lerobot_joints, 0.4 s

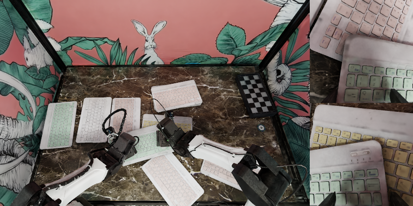R joints 47 109 62 -14 6 39, 314 0 33, 41 28 -87, 14 -96 -24, 66. L joints -33 81 32 -15 -16 -57, 259 182 31, 49 -1 -87, 40 -89 23, 66. Camera 38 31 865, 48 2 -88, 0 -100 -2
{"right_j1.pos": 47.1, "right_j2.pos": 108.7, "right_j3.pos": 62.4, "right_j4.pos": -14.0, "right_j5.pos": 5.8, "right_j6.pos": 38.8, "right_grip.pos": 73, "left_j1.pos": -32.6, "left_j2.pos": 80.9, "left_j3.pos": 31.6, "left_j4.pos": -15.3, "left_j5.pos": -15.6, "left_j6.pos": -57.3, "left_grip.pos": 72}

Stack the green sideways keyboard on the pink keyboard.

{"right_j1.pos": 48.0, "right_j2.pos": 105.2, "right_j3.pos": 66.8, "right_j4.pos": -17.8, "right_j5.pos": 1.4, "right_j6.pos": 38.7, "right_grip.pos": 72, "left_j1.pos": -33.1, "left_j2.pos": 76.0, "left_j3.pos": 38.0, "left_j4.pos": -19.7, "left_j5.pos": -13.0, "left_j6.pos": -57.2, "left_grip.pos": 72}
